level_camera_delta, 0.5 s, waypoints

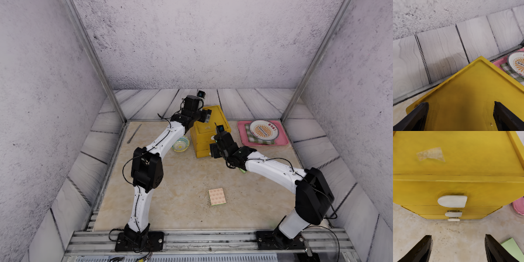R 114 699 515, -15 64 76, 98 -3 22, 63. L 34 619 695, 39 44 81, 90 0 -44, 78. Camera 884, 0 75 66, 100 0 0

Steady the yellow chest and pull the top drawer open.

R496493494500498502499 L500501500500500500499
